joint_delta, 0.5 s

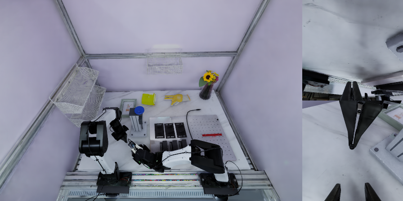R joints 81 117 64 17 26 10, 159 194 69, 55 64 -54, 79 -60 11, 33. L joints 3 99 63 -74 16 -39, 216 265 69, -33 -29 -90, 69 -72 -2, 3. Camera -117 64 879, 65 3 -76, 2 -100 -3

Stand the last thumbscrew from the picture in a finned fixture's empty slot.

R507556558606568525501 L500483495488508495497
